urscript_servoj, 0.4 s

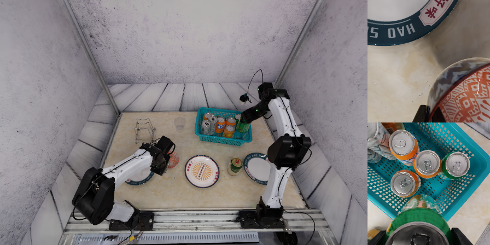R joints -4 119 128 -81 -14 -33, 460 -303 231, 33 21 -92, 50 -87 -2, 66. L joints -32 81 52 -48 -2 -98, 237 164 88, 20 -9 -97, 89 -40 22, 5. Camera -139 55 875, 67 0 -75, -1 -100 -1
servoj([-0.0732, 2.0840, 2.2341, -1.4090, -0.2368, -0.5725]) # right
rq_move(65) # right
servoj([-0.5626, 1.4173, 0.9063, -0.8435, -0.0324, -1.7147]) # left
rq_move(241) # left

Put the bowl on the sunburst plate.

servoj([-0.0741, 2.0649, 2.2236, -1.4011, -0.2375, -0.5735]) # right
rq_move(101) # right
servoj([-0.5637, 1.3711, 0.9936, -0.9086, -0.0391, -1.7199]) # left
rq_move(255) # left
